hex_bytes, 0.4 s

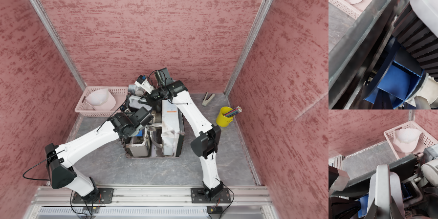R -125 568 508, -82 55 14, 30 22 93, 15. L -151 659 421, -10 77 63, 85 -27 46, 0. Camera 885, 0 79 62, 100 0 0

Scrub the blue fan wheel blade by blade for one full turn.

71D7DD6928157F480FFFF800800800800800800FFF
